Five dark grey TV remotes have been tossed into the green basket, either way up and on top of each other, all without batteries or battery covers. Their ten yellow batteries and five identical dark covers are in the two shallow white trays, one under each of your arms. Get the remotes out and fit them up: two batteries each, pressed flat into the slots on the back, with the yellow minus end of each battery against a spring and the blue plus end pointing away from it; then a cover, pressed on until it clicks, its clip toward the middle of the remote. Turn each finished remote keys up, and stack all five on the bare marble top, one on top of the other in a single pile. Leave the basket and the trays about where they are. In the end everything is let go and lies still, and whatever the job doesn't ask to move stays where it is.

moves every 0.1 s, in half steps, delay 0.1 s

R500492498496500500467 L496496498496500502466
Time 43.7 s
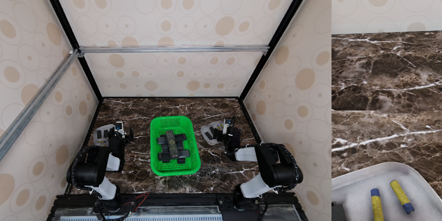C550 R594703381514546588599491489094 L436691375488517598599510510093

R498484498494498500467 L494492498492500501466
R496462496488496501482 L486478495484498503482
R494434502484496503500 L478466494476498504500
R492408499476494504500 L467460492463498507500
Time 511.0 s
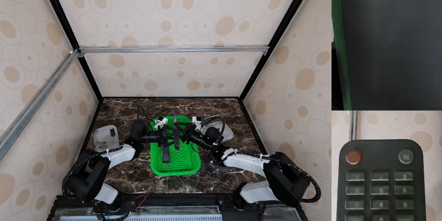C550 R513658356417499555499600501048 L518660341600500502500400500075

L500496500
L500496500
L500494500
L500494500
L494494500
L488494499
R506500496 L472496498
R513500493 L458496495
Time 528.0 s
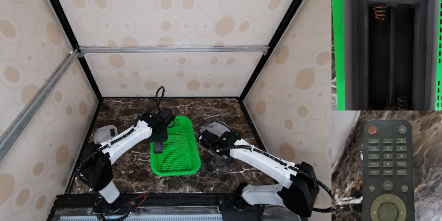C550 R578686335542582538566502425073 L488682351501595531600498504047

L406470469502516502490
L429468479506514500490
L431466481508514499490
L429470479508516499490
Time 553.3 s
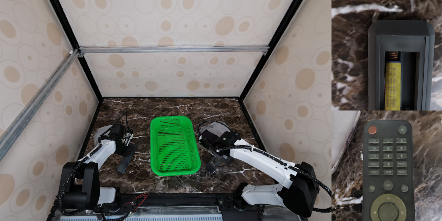C550 R578686335542582539566502425073 L444712345507596526595502468005

L505516514
L505514512500500496500
L506516506498500498500
L504524500492500497500
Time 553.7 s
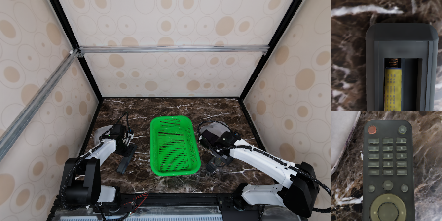C550 R578686335542582539566502425073 L445714346507597525594501467005

L504528498490500497500
L504534496488500497500
L504528496490500497500
L506528498492500497500
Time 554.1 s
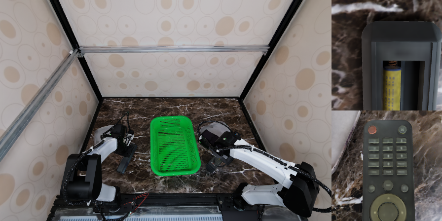C550 R578686335542582539566502425073 L445716346507597522594500467005

L506526502494500498500
L507524509498500496500
L507522513
L509520519504500496500
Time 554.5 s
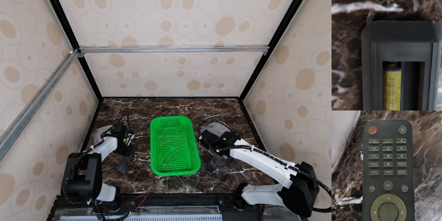C550 R578686335542582539566502425073 L445716346507598520594500467005

L510518523506502496500
L510516525508502495500
L508516525506500494500
L506516523506500496500
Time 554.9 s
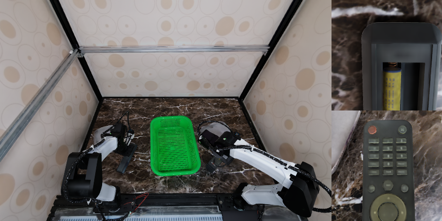C550 R578686335542582539566502425073 L445716347508597521594500467005

L509518519504500496500
L509516519504500496500
L507516519504500496500
L507516519504500496500
L507516519504500496500
L507516519504500496500
L507516519504500496500
L507516519504500496500
L505506514506500496500
L503498508508500497500
L502488504508500497500
L502478500510500499500
L502474500508500499500
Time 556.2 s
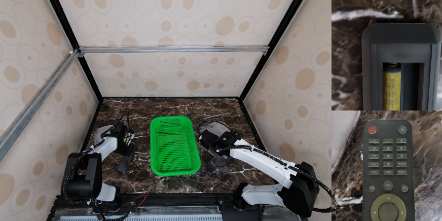C550 R578686335542582539566502425073 L445715347508597523594500467005

L502472502506500498500
L502468502
L500456504
L493442516506506502500
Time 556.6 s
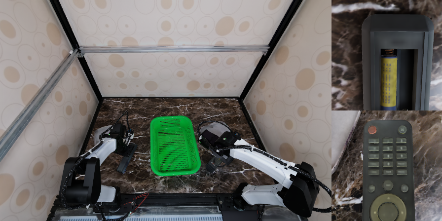C550 R578686335542582539566502425073 L445712345508597522594500467005

L484436523508512507500
L468450526505522514520
L454464525501532520520
L444478526496540526512
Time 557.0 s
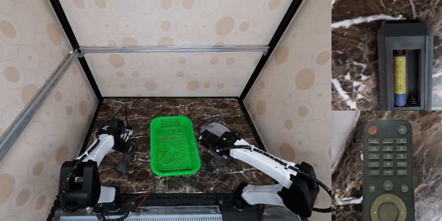C550 R578686335542582539566502425073 L441704348505597524592505460024

L440486528494546528500
L438490528492550529500
L436488529492552529500
L436488531492552529500
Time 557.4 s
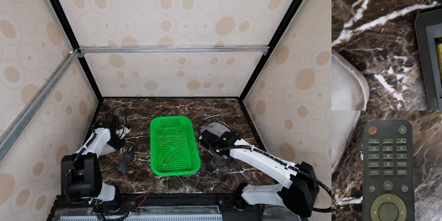C550 R578686335542582539566502425073 L432702352498598519580513442025

L436488531490552529500
L436488529488552527500
L434488529484554527500
L434490529482554525500
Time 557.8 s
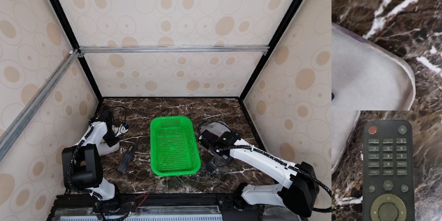C550 R578686335542582539566502425073 L422701356490598515562518424025

L434490527480554523500
L436492525478554522500
L438492524478552520500
L455494517483540515500
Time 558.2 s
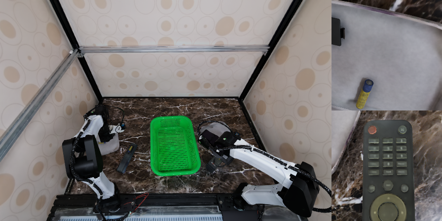C550 R578686335542582539566502425073 L412700361482598509539516409025

L461498513483534513500
L465502511483532511500
L465504513483530509500
L473504510489520507500
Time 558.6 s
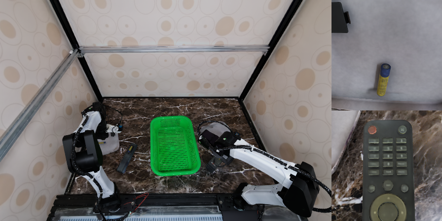C550 R578686335542582539566502425073 L407700363478597505524510403025

L479506507492516505500
L483508507492514503500
L483512509492512503500
L483514511494510504500
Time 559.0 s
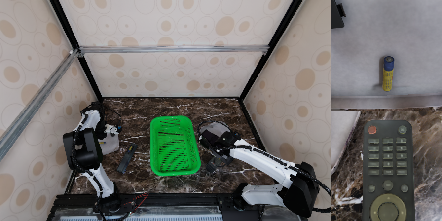C550 R578686335542582539566502425073 L405701364477597503516506402025

L487516507496508502500
L489516509
L489514509
L491514507
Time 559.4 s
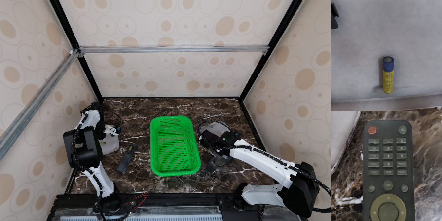C550 R578686335542582539566502425073 L404702364477597502513505401025

L493512508
L496512506
L498512504
L498510504
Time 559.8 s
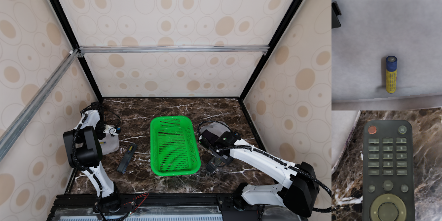C550 R578686335542582539566502425073 L403703364476597502513505401025

L498508504
L498506502
hold
hold
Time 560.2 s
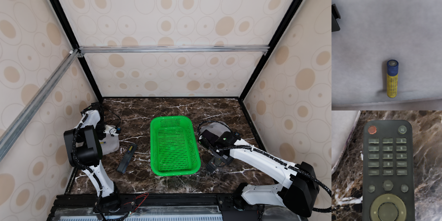C550 R578686335542582539566502425073 L403704365476597502513505401025

hold
hold
L498512498
L496528496
L498548494
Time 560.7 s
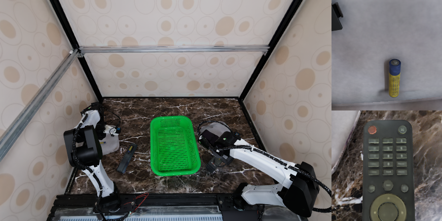C550 R578686335542582539566502425073 L403705365476597502513505401025

L500556494
L500548500
L500538506500498502500
L497530508500498502500
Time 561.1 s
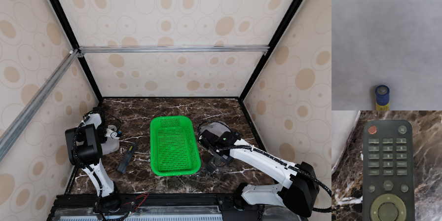C550 R578686335542582539566502425073 L403713364477597500513503401025

L500522504
L502522502496500500500
L502520500
L504520500
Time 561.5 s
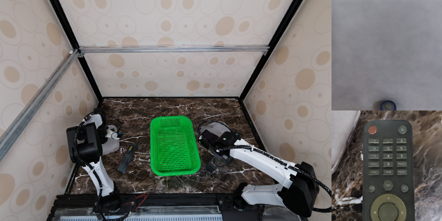C550 R578686335542582539566502425073 L402716364476597499513502401025

L502518500496500498500
L502518502
L504516500
L502510502
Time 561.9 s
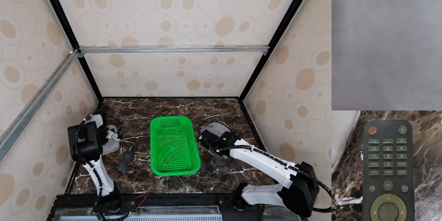C550 R578686335542582539566502425073 L402719364477597497513500401025

L502506504
L502504502
L502504500
hold
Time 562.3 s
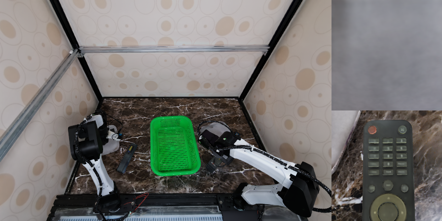C550 R578686335542582539566502425073 L402720365477597497513500401025

L502504498
L502504498
L502504498
L502502498
hold
L502500498498500500475
L502500498498500500475
L502500498498500500490
